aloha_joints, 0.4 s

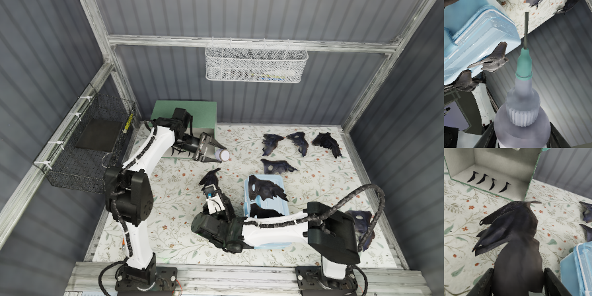R joints 75 108 64 -5 60 30, 241 67 131, 91 10 -39, 21 -95 24, 46. L joints -14 111 101 -64 68 -74, 353 56 255, -14 -92 -36, 80 -32 50, 43. Camera -114 58 877, 62 -1 -78, -1 -100 1
[-0.247, 1.940, 1.762, -1.124, 1.194, -1.286, 0.48, 1.310, 1.882, 1.115, -0.093, 1.053, 0.527, 0.51]

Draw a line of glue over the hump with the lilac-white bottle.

[-0.235, 1.796, 1.501, -0.579, 1.052, -0.903, 0.42, 1.232, 1.746, 1.173, -0.337, 0.820, 0.315, 0.38]
